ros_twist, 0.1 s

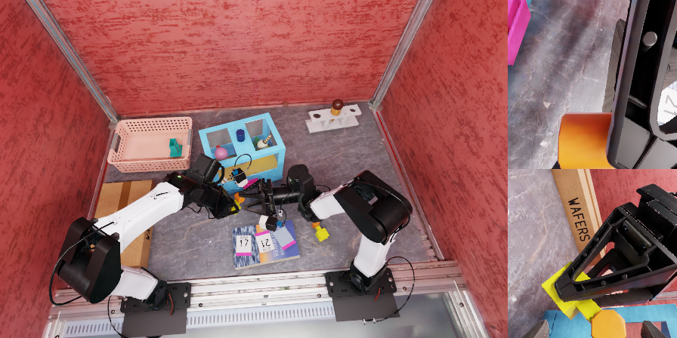R 241 24 122, -1 99 -15, 25 15 96, 60. L 231 64 103, 6 -54 -84, -84 -49 25, 27. Camera -119 4 887, 53 -1 -85, -6 -100 -2

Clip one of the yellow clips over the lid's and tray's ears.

right_twist: {linear: {x: 0.000, y: -0.004, z: -0.001}, angular: {x: 0.00, y: 0.01, z: 0.02}}
right_gripper: {position: 0.061}
left_twist: {linear: {x: 0.000, y: 0.000, z: 0.000}, angular: {x: 0.00, y: 0.00, z: 0.00}}
left_gripper: {position: 0.017}
